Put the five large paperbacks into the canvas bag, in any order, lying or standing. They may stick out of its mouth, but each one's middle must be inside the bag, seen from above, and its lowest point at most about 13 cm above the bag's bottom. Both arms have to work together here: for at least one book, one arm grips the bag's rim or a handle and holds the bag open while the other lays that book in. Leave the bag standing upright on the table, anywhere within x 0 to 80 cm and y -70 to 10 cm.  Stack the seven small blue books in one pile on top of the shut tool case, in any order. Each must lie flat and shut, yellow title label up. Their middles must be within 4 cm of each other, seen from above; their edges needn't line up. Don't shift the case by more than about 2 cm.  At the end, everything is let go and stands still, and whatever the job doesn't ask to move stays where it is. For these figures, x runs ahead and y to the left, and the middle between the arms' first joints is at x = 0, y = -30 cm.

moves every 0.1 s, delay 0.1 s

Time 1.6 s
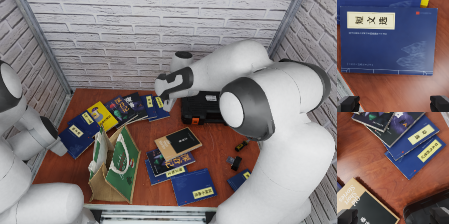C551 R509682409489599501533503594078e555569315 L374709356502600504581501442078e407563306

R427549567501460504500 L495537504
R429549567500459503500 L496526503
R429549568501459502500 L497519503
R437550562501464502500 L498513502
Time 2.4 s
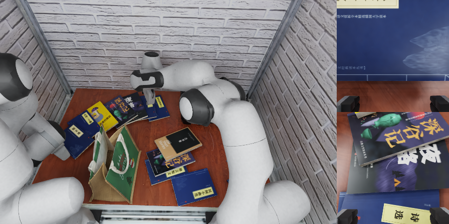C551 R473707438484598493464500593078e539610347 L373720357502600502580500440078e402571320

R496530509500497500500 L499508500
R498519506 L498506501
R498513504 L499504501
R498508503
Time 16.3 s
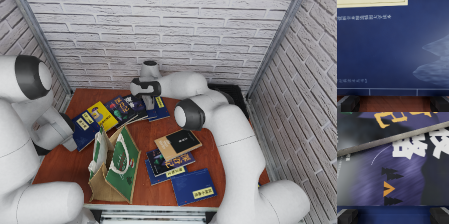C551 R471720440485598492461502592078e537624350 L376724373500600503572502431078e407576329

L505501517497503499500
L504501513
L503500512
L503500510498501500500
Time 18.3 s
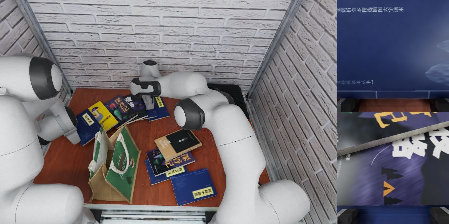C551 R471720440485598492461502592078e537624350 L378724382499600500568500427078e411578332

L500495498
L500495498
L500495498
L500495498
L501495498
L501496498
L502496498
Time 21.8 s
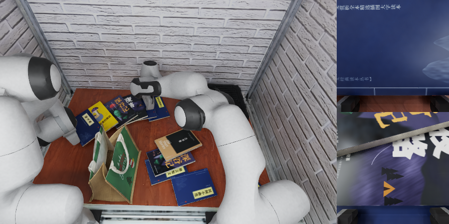C551 R471720440485598492461502592078e537624350 L378724382499600500568501427078e410578332

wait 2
L502500502
L504500504
L507500507
L510500509
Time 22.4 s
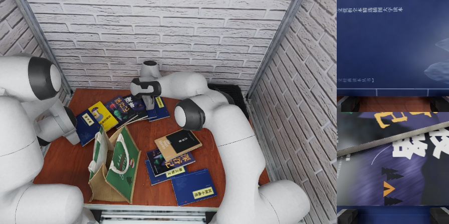C551 R471720440485598492461502592078e537624350 L378724382499600501568501427078e410578332

L513501510
L515501511
L517502512
L518502512
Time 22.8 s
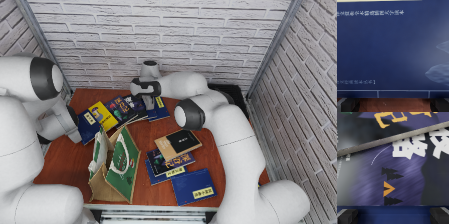C551 R471720440485598492461502592078e537624350 L380723385499600502567502426078e412578332

L518502513499498499500
L518502513
L518502513
L519502514
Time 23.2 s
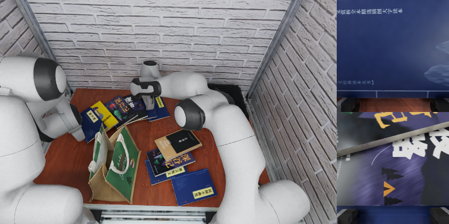C551 R471720440485598492461502592078e537624350 L384723388500600502567502426078e414579332

L520502514499499499500
L519502514
L516502511
L515503510
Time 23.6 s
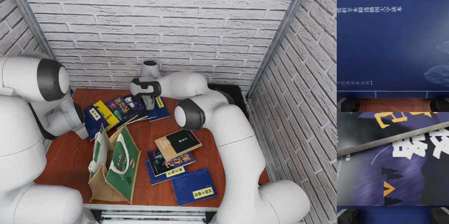C551 R471720440485598492461502592078e537624350 L387723391500600503567502425078e415579333

L515503510
L515503510
L514503509
L514503509
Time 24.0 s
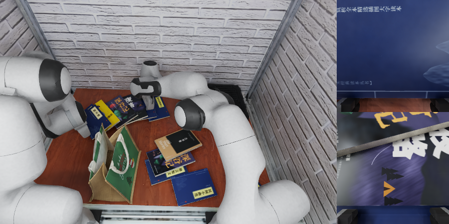C551 R471720440485598492461502592078e537624350 L389723392500600503567502426078e416579333

L514503509
L513504508
L511504506
L509504505
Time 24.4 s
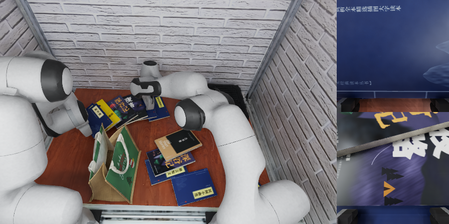C551 R471720440485598492461502592078e537624350 L391722394500600503567502426078e417579333

L508504504
L508504504
L508504504
L508504504
L508504504
L508504504
L506503502e503503503
L501501500e501501501
L498500498e500500500
L498501498e500500500
L498501498
L498500498
L498500498
L498500498
L498501498
L498501498
L498500498
L498501498
L498503498
L498505498
L498505498
L498504498
L498504498
L498504498
L498504498
L498504498
L498504498
L498504498
L497503497e498502502
L495501496e497500500
L494500495e497499499
L494500495e497499499
L494500495
L495501495
L495500495
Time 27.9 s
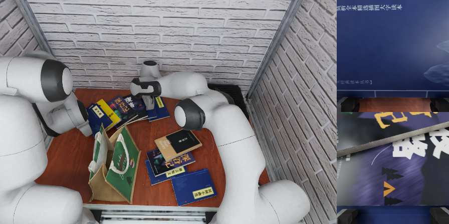C551 R471720440485598492461502592078e537624350 L391722394501600503567501426078e417580333

L497500497
L499500498
hold
hold
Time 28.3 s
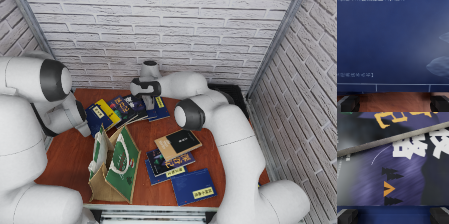C551 R471720440485598492461502592078e537624350 L389723393501600501568500426078e416580333

L502499500
L502499501
L502499501
L502499501
L502499501
L502499501
L502499501
L502499501
L502499501
L502499501
L502499501
L502499501
L502499500
L501501500
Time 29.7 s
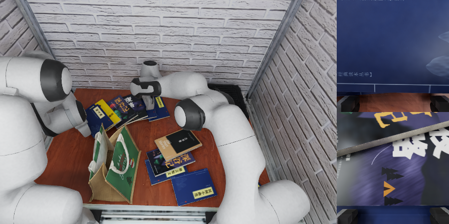C551 R471720440485598492461502592078e537624350 L390723393501600501568500426078e416580334

L500503500
L500503499
L500503499
L499503499
L499503499
L499503499
L499503499
L499503499
L499503499
L502503501
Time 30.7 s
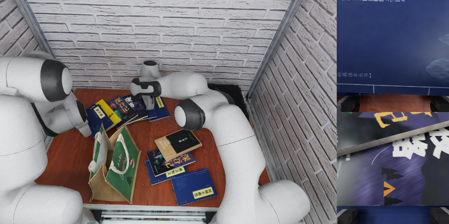C551 R471720440485598492461502592078e537624350 L390723393500600501567501426078e417580334

L504502503
L507501506
L510500509
L512499511
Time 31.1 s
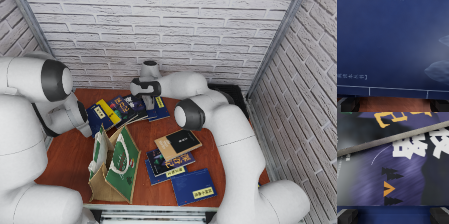C551 R471720440485598492461502592078e537624350 L391724393500600501567501426078e417580334

L514499513
L516499515
L517500516500500499500
L518500517
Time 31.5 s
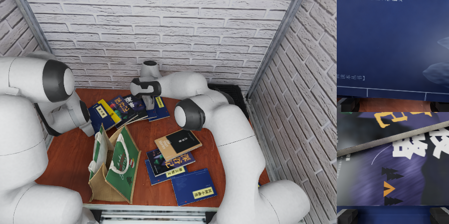C551 R471720440485598492461502592078e537624350 L394723394501600502567501426078e418580334

L518501517
L518501517499501499500
L519501517
L519501517
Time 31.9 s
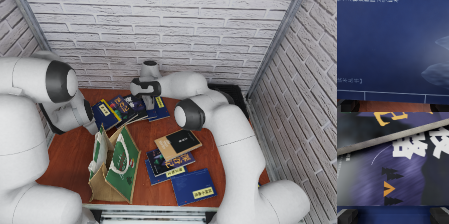C551 R471720440485598492461502592078e537624350 L398723397501600503567501426078e420581334

L520501517
L520500517499501500500
L521500518
L521500518
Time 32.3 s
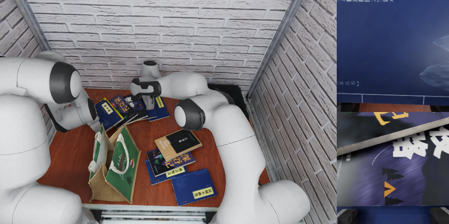C551 R471720440485598492461502592078e537624350 L402723399501600503567501425078e422581335

L520500518
L520500518498502500500
L520500518
L519500518
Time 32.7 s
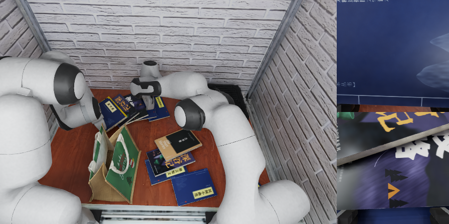C551 R471720440485598492461502592078e537624350 L408723403501600504566502425078e424582335

L519500518
L519500518
L519500517498502500500
L515500515
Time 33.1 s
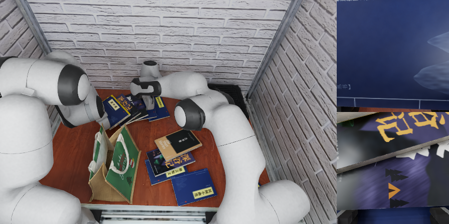C551 R471720440485598492461502592078e537624350 L413723405502600503566501425078e426583336

L513500514
L512500513
L512500513
L512499513
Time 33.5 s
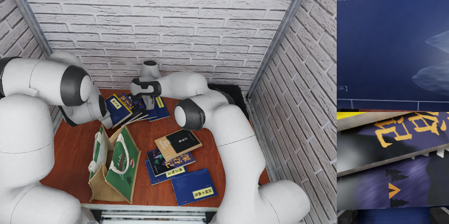C551 R471720440485598492461502592078e537624350 L415723407502600503565501424078e428584336

L513499513
L513499513
L512499512498502501500
L509499511
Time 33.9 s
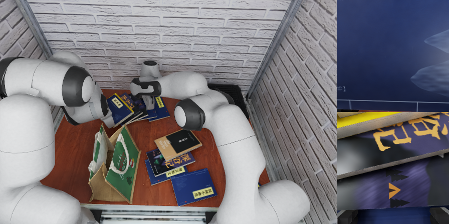C551 R471720440485598492461502592078e537624350 L417723408502600503565501424078e429584337

L507499510
L506499509
L505499508
L505499508
L505499508
L505499508
L505499508
L503498506e505502501
L500497501e504499499
L498496498e503498497
L498496498e503498497
L498496498
L498496499
L498496499
L497496499
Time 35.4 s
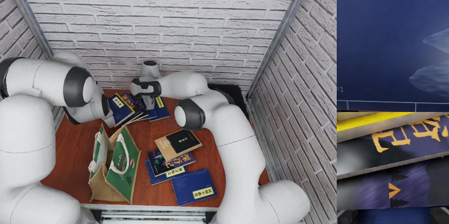C551 R471720440485598492461502592078e537624350 L418724409502600503565501424078e429584337

L497496500
L497496501
L498496501
L499496502
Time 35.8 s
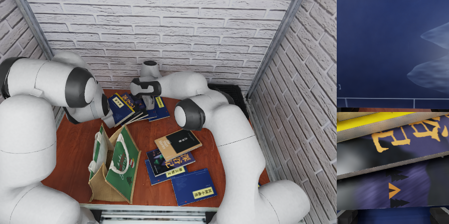C551 R471720440485598492461502592078e537624350 L418723408501600501564500423078e430584337

L500497502
L501497501
L501498500
L501498499
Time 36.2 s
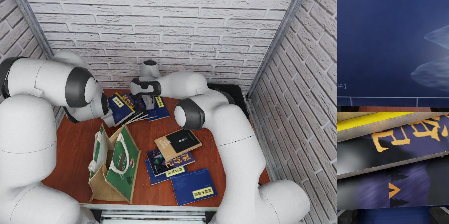C551 R471720440485598492461502592078e537624350 L418723409501600501564500423078e430584336

hold
L500501499
L500504499
L500504499
L500504499
L500504499
L500504499
L500504499
L500504499
L500504499
L500504499
L500503499
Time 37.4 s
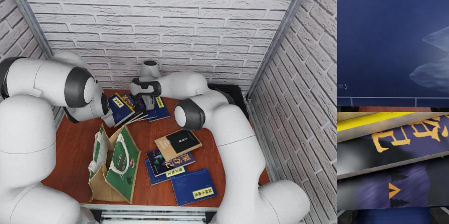C551 R471720440485598492461502592078e537624350 L418723409502600501564500423078e430584336

L499503500
L499502501
L500502501
hold
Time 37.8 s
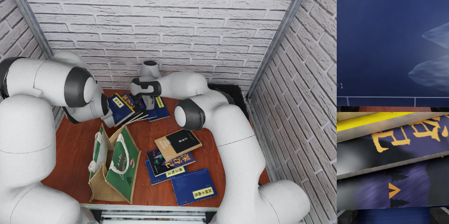C551 R471720440485598492461502592078e537624350 L418723408502600501564499423078e430584337

L500501502
L500500502
L500500502
hold
L502500503
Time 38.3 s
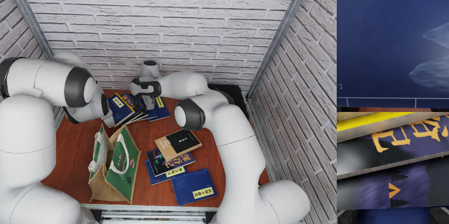C551 R471720440485598492461502592078e537624350 L418723408502600501564500423078e430584337

L504500505
L507500508
L509500511
L511500513
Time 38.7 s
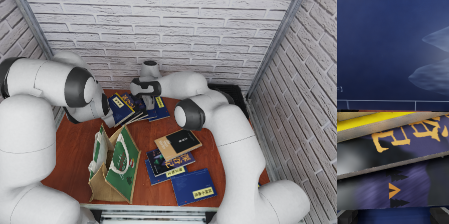C551 R471720440485598492461502592078e537624350 L418723409502600502564500423078e430584337

L514500515
L518499517500502500500
L521500519500504500500
L523500519500507500500
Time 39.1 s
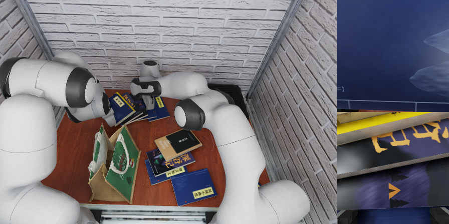C551 R471720440485598492461502592078e537624350 L419723411502600503564501423078e430585337

L524501519499508499500
L525501518499510499500
L526501517499511499500
L527502517499512499500
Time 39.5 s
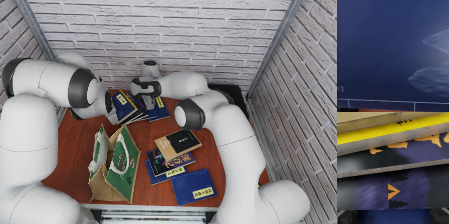C551 R471720440485598492460502592078e537624350 L422723415502600504560502420078e431586338

L528502516499512499500
L529502516498512498500
L530502516498512498500
L531503517498513498500
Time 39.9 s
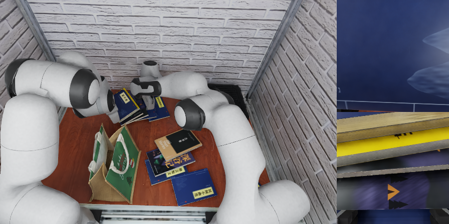C551 R471720440485598492460502592078e537624350 L425722418503600505554502416078e432587339

L532504517498513498500
L529505516498513499500
L525504515498511499500
L520503512498509499500
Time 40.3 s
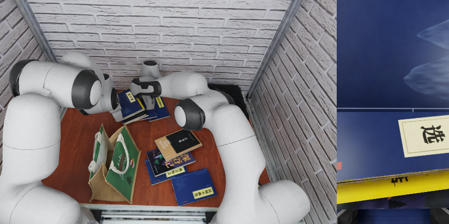C551 R471720440485598492460502592078e537624350 L431722421504600505547502412078e433589340

L519503510498508499500
L518502509499507499500
L518501508499506499500
L520501508499506499500
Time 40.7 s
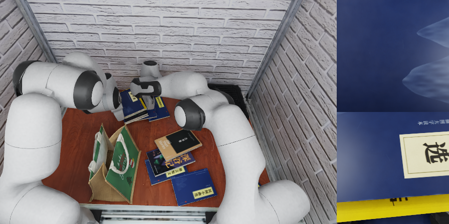C551 R471720440485598492460502592078e537624350 L434723423505600505543502410078e433590341

L523500509499506499500
L523500509499505499500
L522500508498505499500
L522500507498505499500
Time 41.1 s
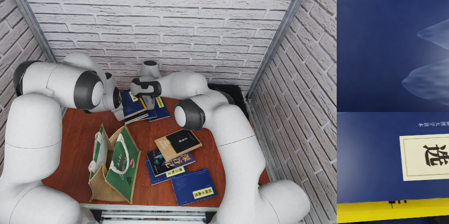C551 R471720440485598492460502592078e537623350 L434723424505600505542502409078e433590341

L522500507498505499500
L522500507499504499500
L522500507499504499500
L522500507499504499500
L522500507499504499500
L522500507499504499500
R501495501 L516500505499503499500
R503491501 L510500503
R503474501 L503498500500501500500
R504457502 L495495498
R497451508501498497462 L495477498
R491450513502496495462 L495460497500500500500
R490463514503496494463 L494455501505500487500
R492478516504496494485 L494454502509500474500
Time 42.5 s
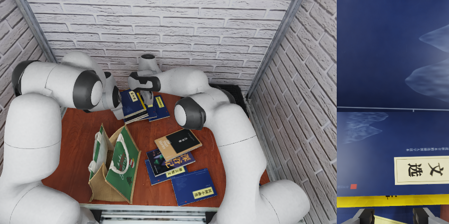C551 R470712441486599491459502591042e536621349 L433722424505600506542503409078e433590340

R499494514504498495506 L493464500511500467500
R504504514503499497500 L490473500512500467500
R507507513502500497500 L491483499510500476500
R508506513502500498500 L497491497507500483500
